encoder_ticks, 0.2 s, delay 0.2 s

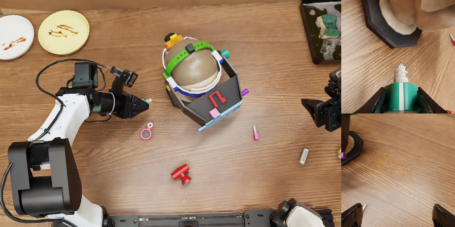R joints -35 70 60 -51 -42 -49, 296 -320 221, 69 33 -65, 43 -90 0, 65. L joints 2 101 60 -36 49 21, 341 131 97, 17 -76 -63, -50 -61 61, 28. Camera 36 34 888, 33 1 -94, -3 -100 -3
1648,2843,2731,1463,1566,1493,65,2072,3200,2733,1638,2607,2288,28

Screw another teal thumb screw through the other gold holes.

1648,2843,2731,1463,1566,1493,66,2105,3270,2802,1497,2855,2360,0
